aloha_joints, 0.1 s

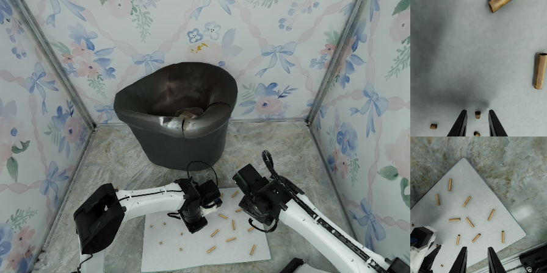R joints 37 65 61 -71 11 70, 194 -200 164, 31 0 -95, -55 -81 -18, 24. L joints -56 113 78 -54 -1 1, 199 4 27, 1 -1 -100, -85 -52 0, 25. Camera -115 -73 876, 66 3 -75, 0 -100 -4
[-0.982, 1.970, 1.359, -0.935, -0.020, 0.026, 0.27, 0.650, 1.131, 1.057, -1.233, 0.192, 1.230, 0.26]

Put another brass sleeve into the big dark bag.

[-0.982, 1.982, 1.328, -0.906, -0.019, 0.023, 0.27, 0.603, 1.181, 0.968, -1.201, 0.127, 1.335, 0.27]
